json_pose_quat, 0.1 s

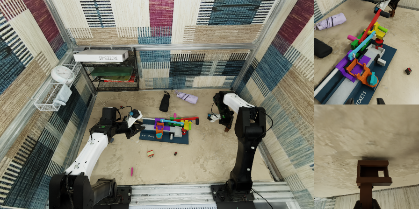R 354 -388 62, -26 -44 -86, 86 -51 0, 12. L 287 150 201, 35 -82 -46, -92 -40 2, 24. Camera -109 69 863, 63 0 -78, -2 -100 -1
{"right": {"position": [0.354, -0.388, 0.062], "rotation": [0.131, 0.838, 0.477, -0.230], "gripper": 0.012}, "left": {"position": [0.287, 0.150, 0.201], "rotation": [0.290, 0.718, -0.465, 0.430], "gripper": 0.024}}

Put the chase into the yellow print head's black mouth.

{"right": {"position": [0.354, -0.387, 0.056], "rotation": [0.131, 0.837, 0.477, -0.233], "gripper": 0.005}, "left": {"rotation": [0.291, 0.718, -0.465, 0.429], "gripper": 0.023}}
